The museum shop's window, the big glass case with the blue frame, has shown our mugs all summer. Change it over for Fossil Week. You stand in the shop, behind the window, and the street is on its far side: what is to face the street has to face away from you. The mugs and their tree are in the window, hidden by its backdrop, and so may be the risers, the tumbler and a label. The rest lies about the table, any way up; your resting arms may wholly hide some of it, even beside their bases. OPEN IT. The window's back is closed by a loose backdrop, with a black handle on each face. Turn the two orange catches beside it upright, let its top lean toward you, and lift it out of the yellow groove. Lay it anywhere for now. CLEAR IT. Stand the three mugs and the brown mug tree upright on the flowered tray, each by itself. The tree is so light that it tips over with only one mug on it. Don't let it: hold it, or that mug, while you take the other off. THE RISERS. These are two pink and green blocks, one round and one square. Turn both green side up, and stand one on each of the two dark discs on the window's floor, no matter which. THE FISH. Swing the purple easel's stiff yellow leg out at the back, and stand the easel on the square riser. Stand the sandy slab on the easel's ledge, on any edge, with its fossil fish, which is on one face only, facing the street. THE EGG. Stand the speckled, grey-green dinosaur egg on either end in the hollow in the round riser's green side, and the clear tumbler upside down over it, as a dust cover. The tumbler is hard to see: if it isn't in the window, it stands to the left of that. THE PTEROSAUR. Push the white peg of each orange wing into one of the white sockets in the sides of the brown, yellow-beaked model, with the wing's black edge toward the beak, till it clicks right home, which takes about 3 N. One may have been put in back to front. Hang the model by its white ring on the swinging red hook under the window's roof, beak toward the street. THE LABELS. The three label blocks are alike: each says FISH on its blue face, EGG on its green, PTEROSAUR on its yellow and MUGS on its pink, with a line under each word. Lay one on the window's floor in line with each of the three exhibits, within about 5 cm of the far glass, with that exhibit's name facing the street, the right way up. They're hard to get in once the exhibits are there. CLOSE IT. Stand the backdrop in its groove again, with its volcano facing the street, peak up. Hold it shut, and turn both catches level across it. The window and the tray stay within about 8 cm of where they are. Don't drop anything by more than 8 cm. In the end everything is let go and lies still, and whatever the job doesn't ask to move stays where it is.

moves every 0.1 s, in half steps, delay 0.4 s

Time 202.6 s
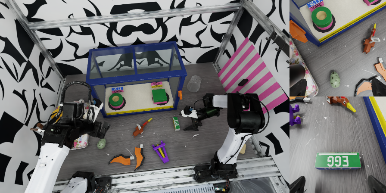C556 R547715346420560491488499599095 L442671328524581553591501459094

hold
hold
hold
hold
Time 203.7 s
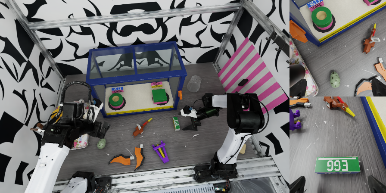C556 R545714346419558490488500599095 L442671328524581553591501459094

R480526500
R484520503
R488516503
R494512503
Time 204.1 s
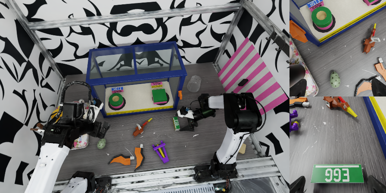C556 R540717346420558489487501599095 L442671328524581553591501459094

R498510502
R500508500
R500508498
R500506498
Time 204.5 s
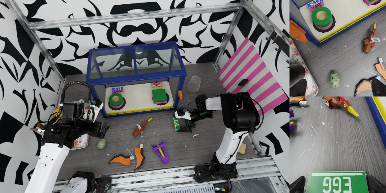C556 R538719346420559490488501599095 L442671328524581553591501459094

R500506498
hold
hold
hold
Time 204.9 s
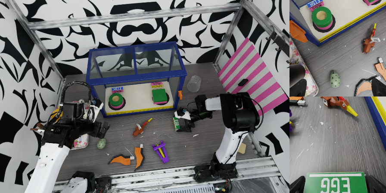C556 R538719346419559491489500599095 L442671328524581553591501459094

hold
hold
hold
R500500500500500500460
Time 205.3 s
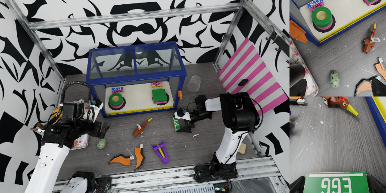C556 R538720346419558491489500599095 L442671328524581553591501459094

R500500500500500500460
R500500500500500500460
R500500500500498500460
R500500500500500500460
R500498500500500500460
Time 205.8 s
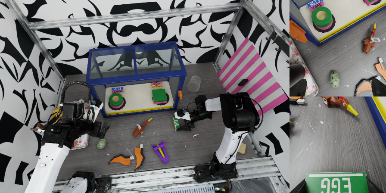C556 R538720346419558491489500599075 L442671328524581553591501459094

R504474500498500500490
R506450499
R502428498502498496490
R497412506513496491490
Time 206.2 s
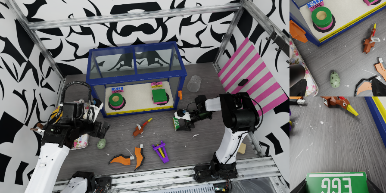C556 R538720346419558491489500599075 L442671328524581553591501459094

R487428507538492477490
R478454502557488463490
R459462505572492456490
R452460522582498455490
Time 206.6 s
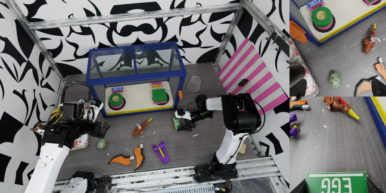C556 R538713345419558490489500599075 L442671328524581553591501459094

R428452566580516463490
R409444598575530470490
R388450631560548483490
R376446654551560494490
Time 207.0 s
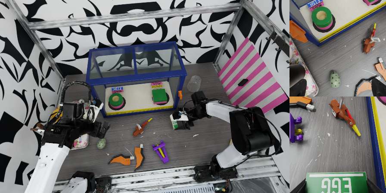C556 R530706341430572501475475593075 L442671328524581553591501459094

R370448675540574507490
R372452678535580517490
R382460678526594528490
R388464679521604540490
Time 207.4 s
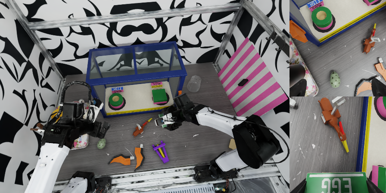C556 R512704348442578523475456586075 L442671328524581553591501459094

R411464673514612551490
R431462665511616561490
R461454651510616569490
R476450640510614573490
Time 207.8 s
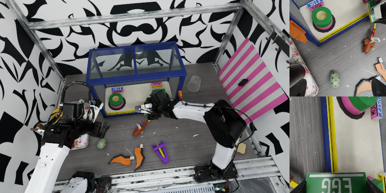C556 R491707370453575546506450587075 L442671328524581553591501459095

R493446628512610575490
R502446621515606578490
R513448608517598576490
R518450598518590572490
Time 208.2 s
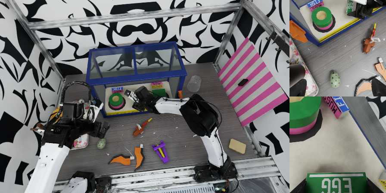C556 R481711390467568566558460571075 L442671328524581553591501459095

R517454582519572558490
R514458567520558548490
R516476550519540532490
R515494537518528520490
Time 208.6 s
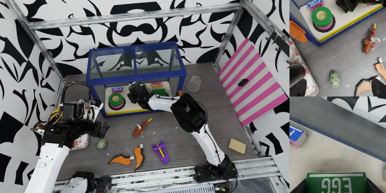C556 R479711403479559578591483537075 L442671328524581553591501459095

R513486533517522514490
R511472531519518512490
R511456531519516510490
R511458531519514510490
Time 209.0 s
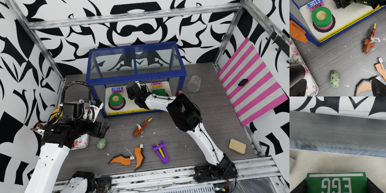C556 R479713408485556582598496520075 L442671328524581553591501459095

R512458529519514508490
R512458529519514508490
R510464527515514507490
R508470521512510505490
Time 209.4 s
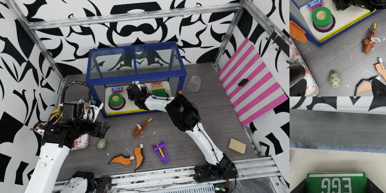C556 R479715408486556582598497519075 L442671328524581553591501459095

R503478514508506505490
R499486508506502503490
R496494502
R496498500
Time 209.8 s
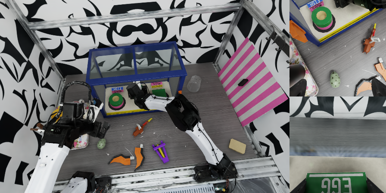C556 R481711411489551586599499514075 L442671328524581553591501459095

R496500498
R496502498
R498502498
R496502498
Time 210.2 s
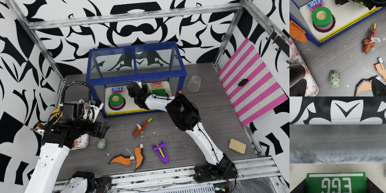C556 R481710412490548587599500512075 L442671328524581553591501459095

R498502498
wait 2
R498502498
hold
R498508500496500500490
R500516504
R499526506492500499490
R499536506488500497490
R501536506488502497490
R505532506490502499490
R508522503492502499490
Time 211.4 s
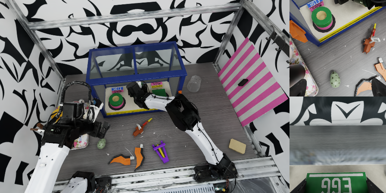C556 R480710413489548587599500512075 L442671328524581553591501459095

R508516501494502501490
R506508501
R504506500
R504506500
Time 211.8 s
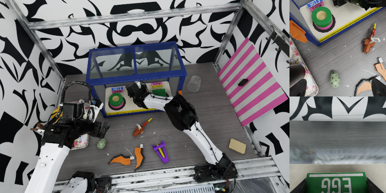C556 R480714413490551585599498512075 L442671328524581553591501459095

R504506500
R504506500
R504504500
hold
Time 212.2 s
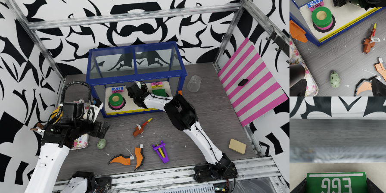C556 R480714413490552585599499512075 L442671328524581553591501459095

hold
hold
hold
R500502500500500498520
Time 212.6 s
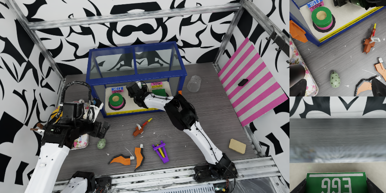C556 R481715414490553584599500511075 L442671328524581553591501459095

R500502500500500498520
R500502500500500498519
hold
hold
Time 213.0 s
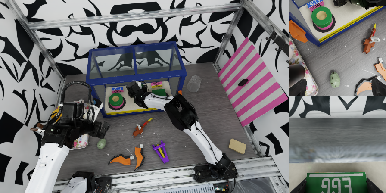C556 R481715414490553584599500511076 L442671328524581553591501459095

hold
hold
R500488478
R502478458
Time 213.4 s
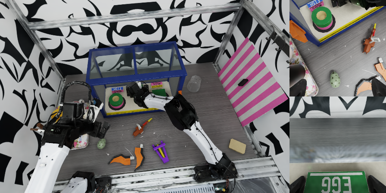C556 R481715414490553584599500511095 L442671328524581553591501459095

R508466436500502500500
R509446422
R492442407496486500500 L519508494493518507500
R478440402494472503500 L537516485487536515500
R479434372486454505500 L571526472480566524500
R481432344482438504500 L589528464477586530500
R507422328477430510500 L600530453477600536492
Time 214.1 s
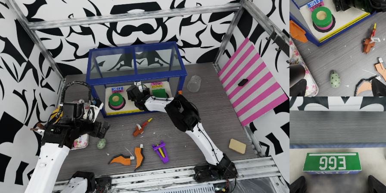C556 R482716403491556583599497513095 L443671328524582553591501458095

R527412330477426516500 L601532449479606538492
R565406353478432524500 L603534445483610537489
R587402371479436530500 L601534445485612537493
R614414389483444533500 L603534443489614535490
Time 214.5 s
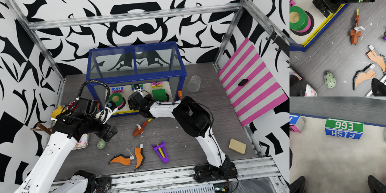C556 R484711381475566571593497536095 L457675324530590531567503426092

R624424390485446535500 L607536443493616532493
R620438386495448536500 L610542439500618528491
R617446384503450536500 L612546437504618526494
R610432415527458534500 L614548438510620523500
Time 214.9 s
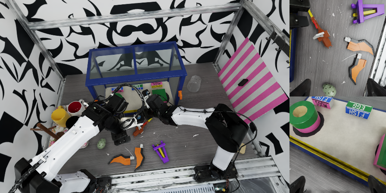C556 R500697362449568553580513559095 L477681316525597506513502401078

R605416447547466532500 L614546440514618521500
R592402480562478523500 L607550443519612518500
R585398497571486514500 L605552447521604514500
R556418499560488507500 L567578464515574513500
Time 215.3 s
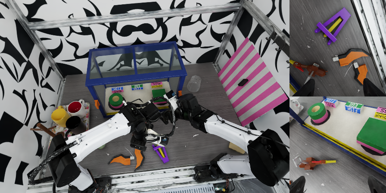C556 R524687350432557546568525569095 L500688307513599495452502412070

R539440493546490502500 L538598479511546511500
R511468485528488500500 L504596496505522510500
R496484480518488502500 L487586507501508510500
R490494479512488501500 L489556507499504508500
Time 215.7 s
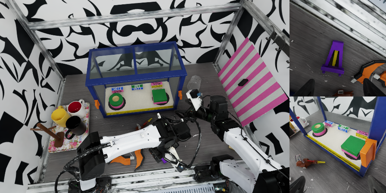C556 R543672353429535561567509573095 L520697297506600499413505450070

R492496481508492503500 L492532505499502506500
R493496483508494503500 L490520503499502506500
R493496483506494503500 L484518501499502508500
R495496486506494503500 L480518498499502510500
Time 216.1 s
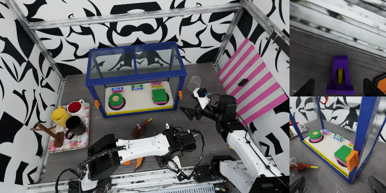C556 R545669353427529562566502575095 L521708296504600501409504458070

R497496492 L478518498497502510500
R498500496 L482516498497502510500
L486512499497500508500
L488508499497500506500
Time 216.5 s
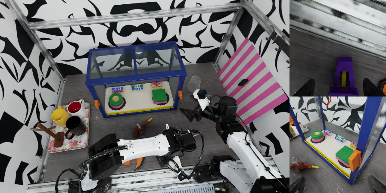C556 R544668351426527561564501577095 L522709297505600502409505458070

L492502497
L494500497
hold
hold
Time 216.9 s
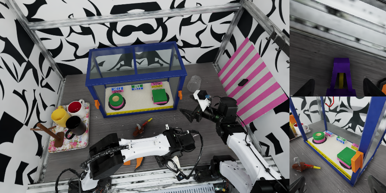C556 R544668351425526561563500578095 L521711297502600501409502459070

hold
hold
hold
L502506500
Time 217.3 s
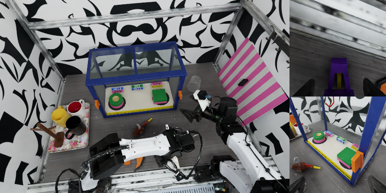C556 R544668351425526561563500578095 L520711297501600501409501459070

L502514500
L502530500
L506542501
L510548503500500498500
L514548503
L516538503
L516528503
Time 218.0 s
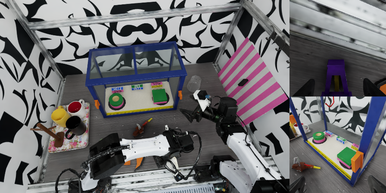C556 R544668351425526561563500578095 L518714296499600500409499459070

L516516503
L514508503
L512506503
L508506501
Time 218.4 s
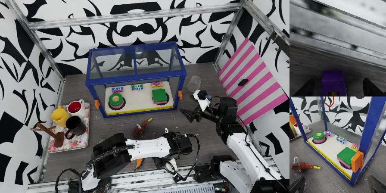C556 R544668351425526561563500578095 L518721296498600500409498459070

L508504501
L508504501
L506504501
L506504501
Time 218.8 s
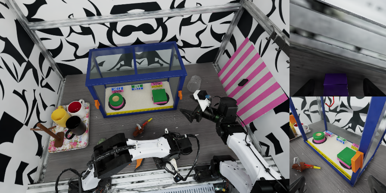C556 R544668351425526561563500578095 L519721296500600500409500459070

L504502500
hold
hold
hold
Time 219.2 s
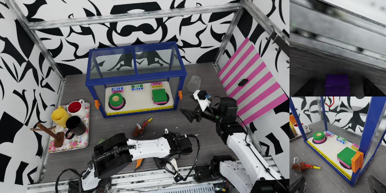C556 R544668351425526561563500578095 L520722296500600501409501459070

L500498500500500500460
L500498500500500500460
L500498498500500500460
L500498498500500500466
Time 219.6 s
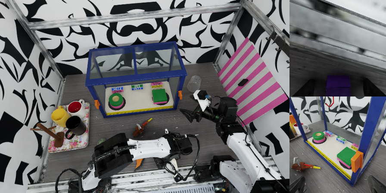C556 R544668351425526561563500578095 L520722297500600501409501459070

L500498500500500500467
L500498500500500500467
L498476496500500502490
L495452494498502504490
